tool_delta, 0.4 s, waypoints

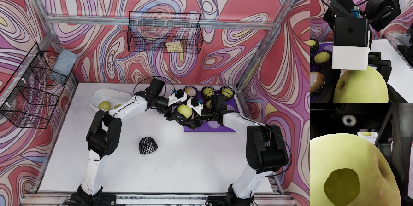R 166 732 499, -91 35 20, 22 2 97, 89. L 158 681 490, 93 33 -17, -16 -4 -99, 72. Camera 886, 2 78 62, 100 -3 0

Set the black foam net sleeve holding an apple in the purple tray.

R498502499500500499489 L489489506503500501498
